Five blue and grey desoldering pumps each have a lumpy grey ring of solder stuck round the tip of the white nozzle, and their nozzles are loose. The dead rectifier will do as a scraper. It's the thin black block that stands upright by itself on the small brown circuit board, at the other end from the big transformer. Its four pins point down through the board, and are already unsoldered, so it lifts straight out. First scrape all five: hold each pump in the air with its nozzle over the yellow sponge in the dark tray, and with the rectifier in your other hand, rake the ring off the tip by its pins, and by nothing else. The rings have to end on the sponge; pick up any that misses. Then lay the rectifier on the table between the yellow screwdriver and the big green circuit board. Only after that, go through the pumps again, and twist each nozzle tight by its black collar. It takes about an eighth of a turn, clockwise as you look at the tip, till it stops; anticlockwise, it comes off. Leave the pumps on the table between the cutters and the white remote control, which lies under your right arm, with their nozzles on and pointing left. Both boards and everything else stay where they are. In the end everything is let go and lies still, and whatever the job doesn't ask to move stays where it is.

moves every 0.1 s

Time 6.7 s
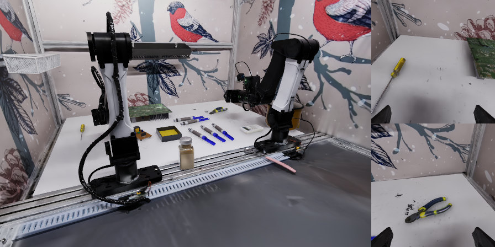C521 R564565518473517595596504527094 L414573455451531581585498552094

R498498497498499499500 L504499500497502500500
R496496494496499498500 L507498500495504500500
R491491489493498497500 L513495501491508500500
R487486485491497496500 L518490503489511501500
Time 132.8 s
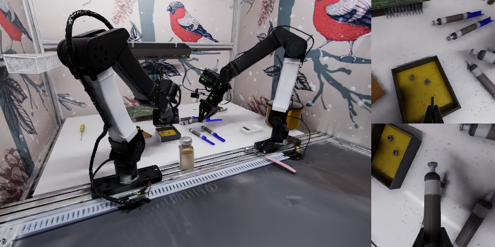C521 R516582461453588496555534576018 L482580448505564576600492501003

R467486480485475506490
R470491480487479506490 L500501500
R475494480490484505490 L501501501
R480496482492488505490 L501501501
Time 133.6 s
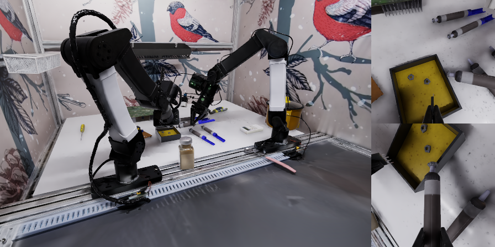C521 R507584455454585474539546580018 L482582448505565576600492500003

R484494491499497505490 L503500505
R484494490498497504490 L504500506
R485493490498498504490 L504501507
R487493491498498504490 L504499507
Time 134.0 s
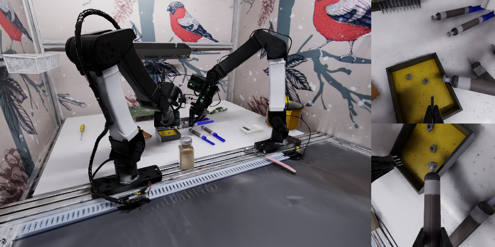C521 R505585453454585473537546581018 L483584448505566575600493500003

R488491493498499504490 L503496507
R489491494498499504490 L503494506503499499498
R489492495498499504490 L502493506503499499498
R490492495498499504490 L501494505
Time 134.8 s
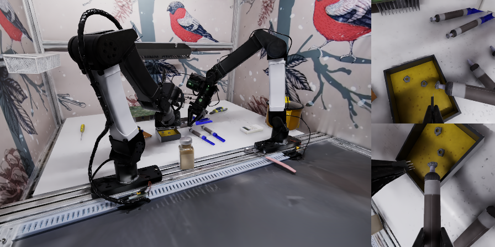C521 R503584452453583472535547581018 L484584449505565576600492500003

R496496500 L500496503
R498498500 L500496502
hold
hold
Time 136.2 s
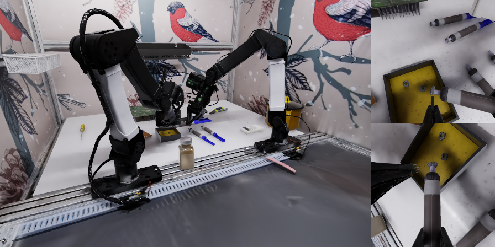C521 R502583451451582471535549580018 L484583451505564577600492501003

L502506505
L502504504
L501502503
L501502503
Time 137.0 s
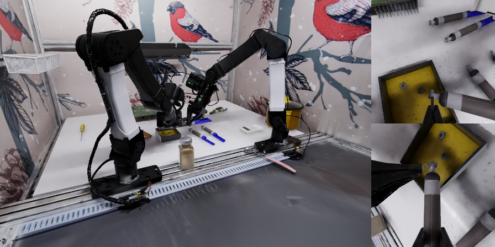C521 R502583451452583471535549580018 L485584452505564577600492501003

L501501502
L501502502
L501502502
L502502502
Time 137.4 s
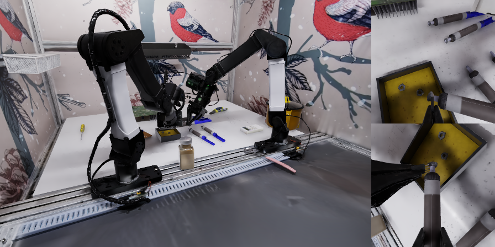C521 R502583451452583471535549580018 L485585453505564577600492500003

L502502502
L502502501
hold
hold
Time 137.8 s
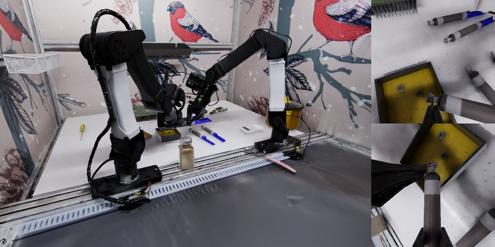C521 R502583451452583471535549580018 L486585453505564577600492500003

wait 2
L498501501
L496501502500499501498
L494502502499498501498
L490503503499498502498
L487503503499497503498
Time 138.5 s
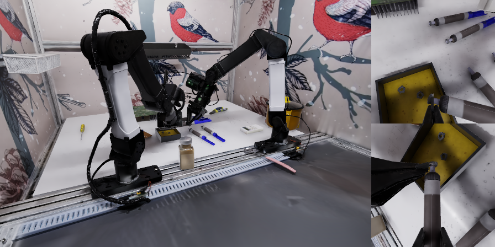C521 R502583452451583471535548580018 L485585454504564577600492501003

L486503503499497503498
R502501498 L484504502499497504498
R502501498 L484503502499497505498
R501501499 L485502501499497505498
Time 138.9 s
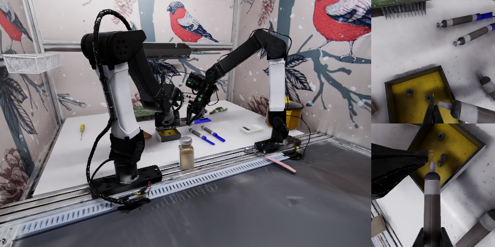C521 R502583452452583471535548580018 L481585455501564577600493505003

L485502501499497505498
L488502500499498505498
L488502500499498505498
L488502500499498505498
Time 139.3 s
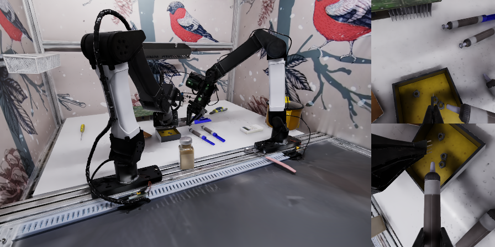C521 R502583452452583471535548580018 L479585456498564577600495507003

L488502500499498504498
L487502500498498504498
L487502500498498504498
L490502499498498504498
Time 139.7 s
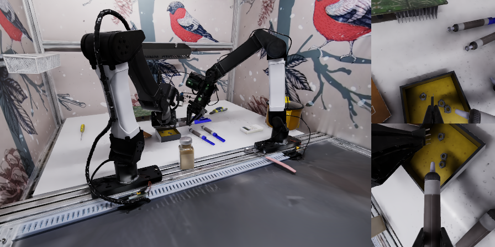C521 R502583452452583471535548580018 L477585457496563577600496509003

L493503498498499504498
L494504497498500504498
L495505496498500504498
L495505496498500503498
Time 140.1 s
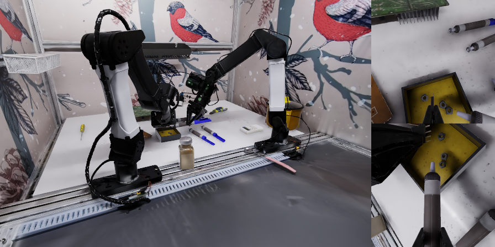C521 R502583452452583471535548580018 L476585457495563577600497509003

L495505496497500503498
L495505496497500503498
L496505496498499502498
L497504497
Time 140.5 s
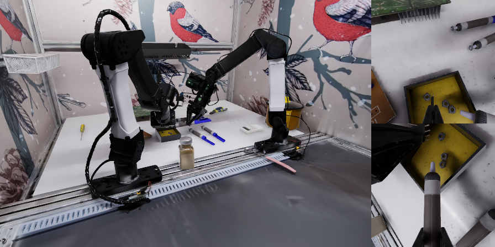C521 R502583452452583471535548580018 L475585457494564577600499509003

L498503498
L499503498
L499503498
L499502498
L500502498
L500502498
L500502498
L500502498
L500501499
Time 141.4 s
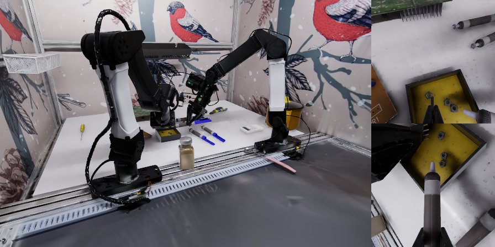C521 R502583452452583471535548580018 L475586456493564576600500510003

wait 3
R505497499 L499498498500502498498
R510495498 L499496495500504497498
R519492499503503500490 L500493492500507495498
R524486500505506500490 L503487491502509494498
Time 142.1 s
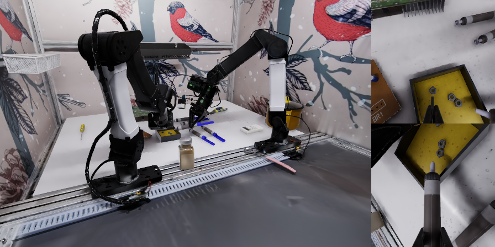C521 R506585450454584470536548580018 L473586454495566575600497509003

R527483507510511501490 L509485490502510494498
R526486515514516500490 L513487489502509494498
R528493521516520498490 L517490488500508496498
R527497525518523497490 L519492487500506498498
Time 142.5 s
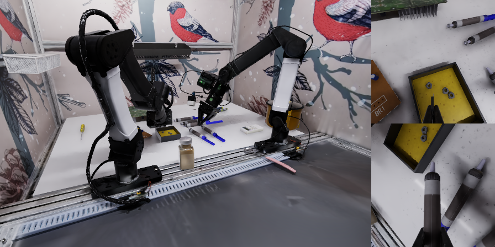C521 R516583451453587484547540579018 L475583451502564577600493504003

R526498528519525497490 L520493488500504498498
R525497529520526498490 L518493488
R525496529520526499490 L513493490
R525495529521527499490 L510492492
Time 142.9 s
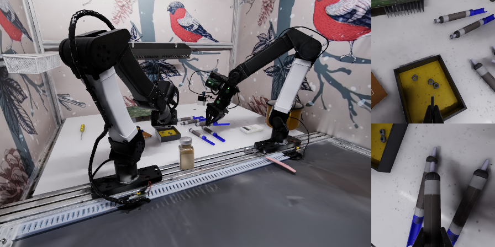C521 R526585456457590508565525571018 L481582448505565576600493499003

R526494530521527499490 L506493495
R526494530522527499490 L502493498
R527494531522527499490 L501492501
R528493531522528499490 L502492501
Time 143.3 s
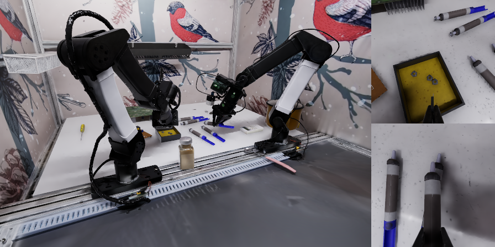C521 R535587461465589531580511558018 L481582446504566575600493501003

R526494530521526500490 L502492502
R525495528520524500490 L503491502
R519501524517520501490 L503492502
R513504520515516502490 L503494502
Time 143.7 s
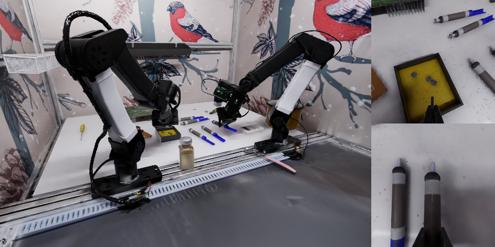C521 R543590466476585547590501543018 L481581446504565576600492501003

R506501516512511503490 L502496502
R501502513509508503490 L501497502
R498501512508506504490 L501497502
R497503510507504503490 L501497502
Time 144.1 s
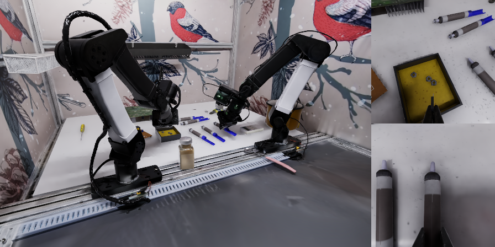C521 R544594467479583551592500538018 L481581446504564576600492501003

R498503509507504502490 L501497502
R497501509506503502490 L501498502
R496497508506503503490
R497497508506503503490
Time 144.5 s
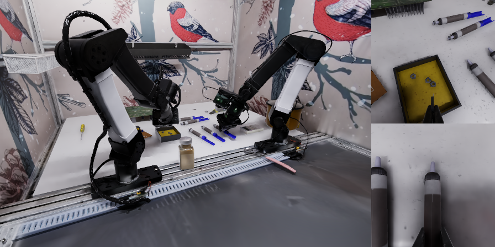C521 R543597468478583552593500538018 L482580447505564577600492501003

R497498507506503502490
R498499507506503501490
R499500506505503501490
R501499505504503500490
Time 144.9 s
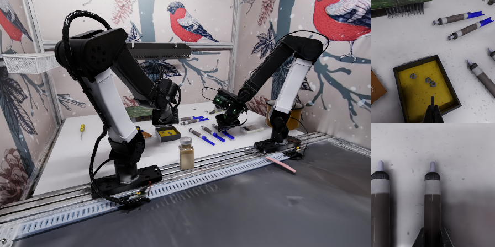C521 R542597469477581554593501537018 L482580447505564577600492501003

R503498504504502500490
R503498504504502499490
R504498504503502499490
R504498504503502499490
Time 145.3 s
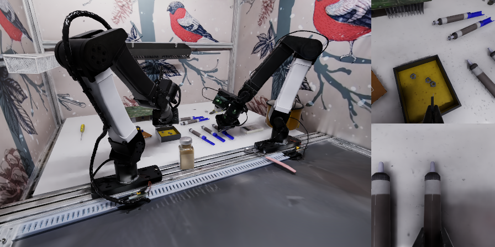C521 R542598469477581554593502537018 L482580447505564577600492501003

R504498503503502499490
R503498503503502499490
R503498503503502499490
R501498503
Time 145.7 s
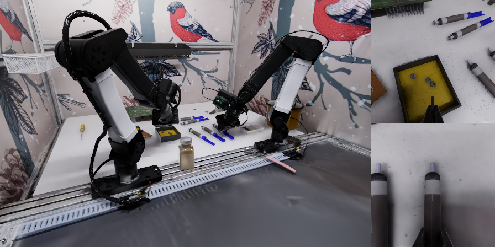C521 R543597469478580556593500536018 L482580447505564577600492501003

R501498502
hold
hold
hold
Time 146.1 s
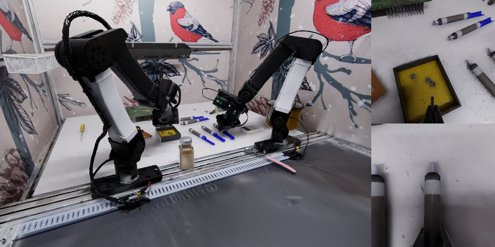C521 R543597469479580557594499535018 L482580447505564577600492501003

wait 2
R498500500
R497502500
R497502500
R497503500
R497501500
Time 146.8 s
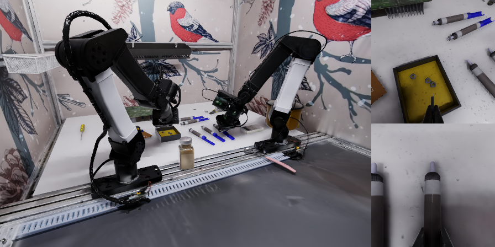C521 R543598469480580557594498535018 L482580447505564577600492501003

R497501500
R498501500499500501520
R498501500499500501520
R498501500499499501517
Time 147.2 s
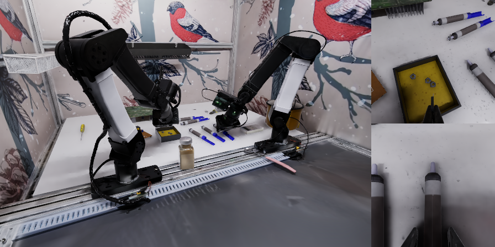C521 R543598470480579558594499535036 L482580447505564577600492501003

hold
hold
hold
R496492500501499504500
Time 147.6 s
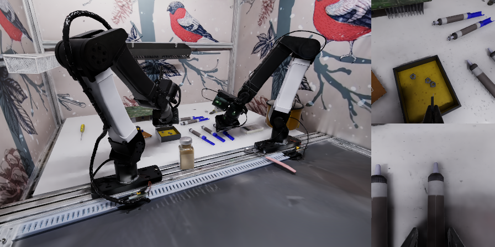C521 R542598469478579557594500535036 L482580447505564577600492501003

R492482502503499508500
R493468502503500508500
R495459502502500506500
R497468503501497502500
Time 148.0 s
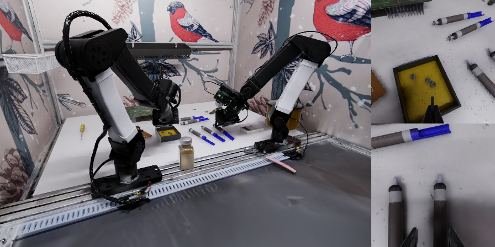C521 R540590470472576559593507536036 L482580447505564577600492501003

R496481504501494500500
R496495506500487497500
R494498508500482496500
R488496510501477498500
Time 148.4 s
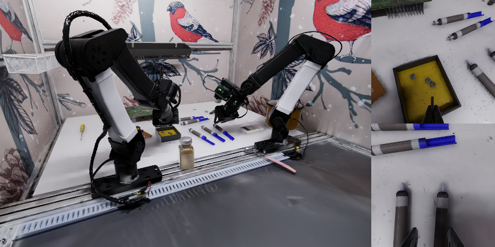C521 R539587472468577555590506544036 L482580447505564577600492501003

R483495509502473499500
R480495509502470500500
R479495509502469500500
R477496509502468500500
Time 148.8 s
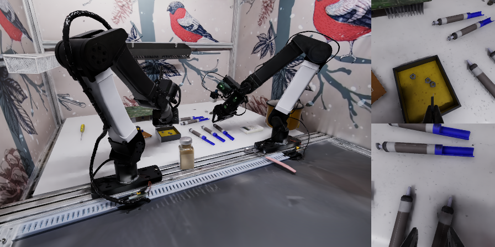C521 R536588476458578546577504563036 L482580447505564577600492501003

R475494509502467501500
R471489511503467503500
R470485512504466504500
R471485511504466505500
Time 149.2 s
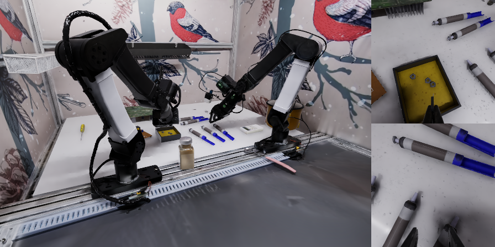C521 R532589480449580533558503582036 L482580447505564577600492501003

R473487511504466504500
R475488509503467504500
R477490508502468503500
R479491506502468502500
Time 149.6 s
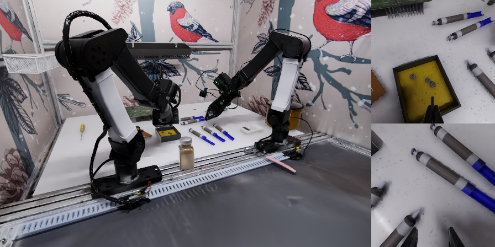C521 R526587486441578519533502594036 L482580447505564577600492501003

R481493505501468502500
R482494504501468501500
R484494504500468501500
R485495503499468501500
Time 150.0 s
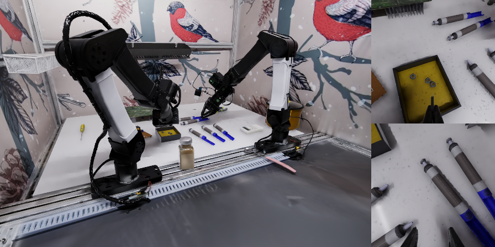C521 R520586490438579504506499600036 L482580447505564577600492501003

R486495502499468501500
R488496500498469500500
R490497498497469500500
R491497498497470500500
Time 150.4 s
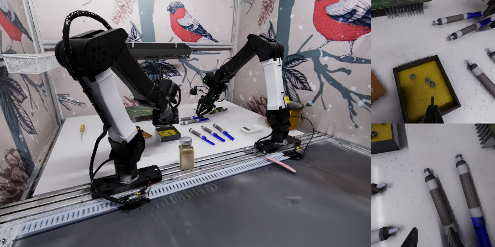C521 R514586495440580489478497598036 L482580447505564577600492501003

R492498498496470500500
R493501497496474500500
R495502496495478500500
R497504494494483500500
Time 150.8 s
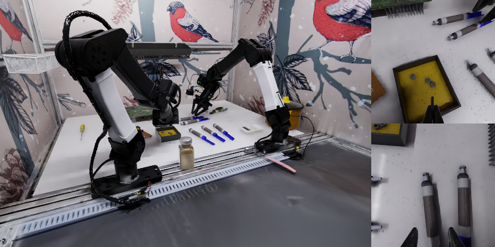C521 R510587499445581477456496590036 L482580447505564577600492501003

R500501492494488500500
R500501492494492500500
R500501493494494501500
R497502496495496501500
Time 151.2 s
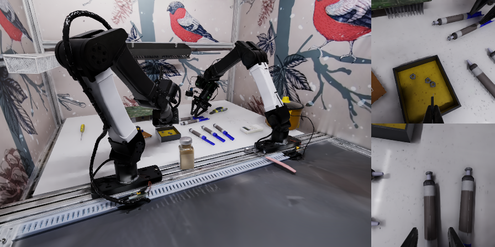C521 R510589499448581473449497586036 L482580447505564577600492501003

R496504497495496501500
R496504497495497501500
R497502496495497501500
R498499495495498501500
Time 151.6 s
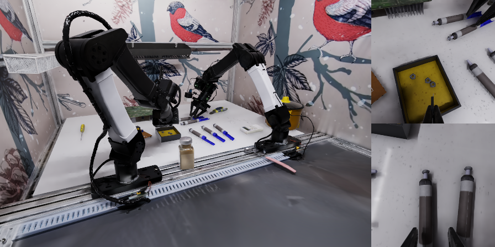C521 R509591500449581472448497585036 L482580447505564577600492501003

R499498494495498501500
R499497494495498501500
R500498493495499501500
R500498493494499501500
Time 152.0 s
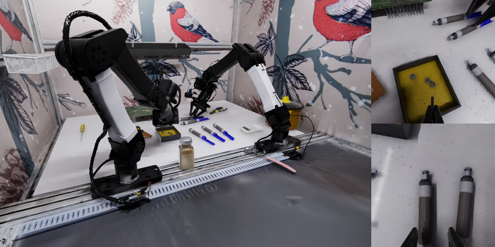C521 R509590500449581471447497585036 L482580447505564577600492501003

R500498493495499501500
R500498495496499501500
R500499497
hold
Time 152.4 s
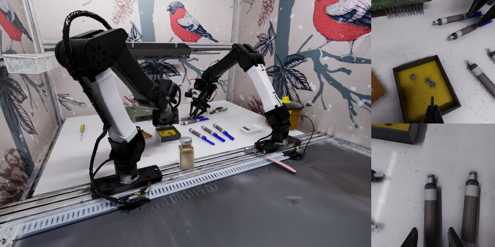C521 R509590498449579467446501584036 L482580447505564577600492501003

hold
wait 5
R502503501
R504507502
R505512501
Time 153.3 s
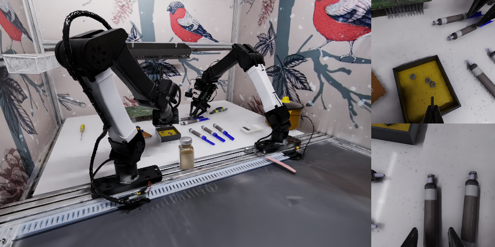C521 R509590499448579467446500584036 L482580447505564577600492501003

R505515500
R505518498
R505516497
R504514497
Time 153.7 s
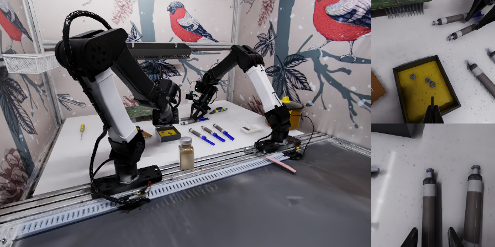C521 R509594499448579467446500584036 L482580447505564577600492501003

R504513497
R503514498
R503515497
R503513497
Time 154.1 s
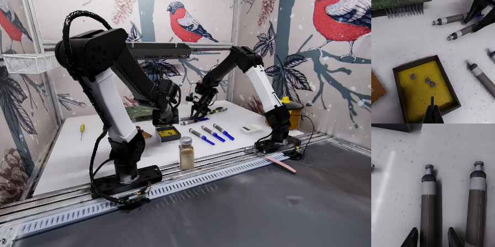C521 R510596499448579467446500584036 L482580447505564577600492501003

R504509496
R503506497
R503505497
R503505496
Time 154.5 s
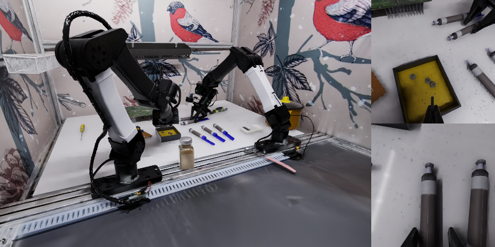C521 R510597499448579467446500584036 L482580447505564577600492501003

R503505496
R503504497
R502501499
hold
